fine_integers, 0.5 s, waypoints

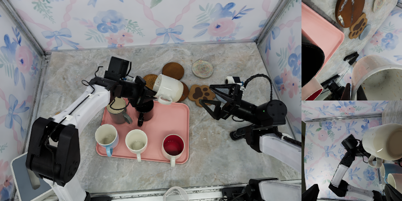R 304 -151 251, 44 89 10, -2 12 -99, 93. L 372 20 155, 7 -83 -55, 56 -42 71, 7. Camera -1 58 834, 46 -3 -89, -7 -100 0
30410,-15076,25143,-14244,3914,-3110,9257,37157,2010,15536,20593,6766,-2732,714

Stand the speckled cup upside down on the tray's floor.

30477,-15053,25048,-14317,3977,-3048,9318,35384,4511,20637,18460,5408,-2692,0
